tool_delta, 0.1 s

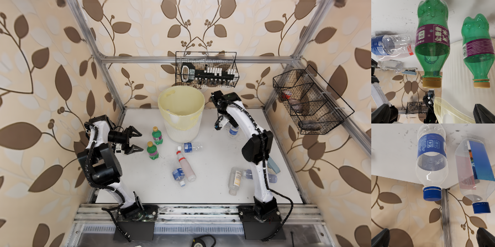R 286 683 593, 57 75 33, -48 -2 88, 93. L -249 701 440, 73 66 18, -24 1 97, 92. Camera 891, -1 78 63, 100 1 0

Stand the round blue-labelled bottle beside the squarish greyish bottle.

R500500499499501500501 L500500500500500500501
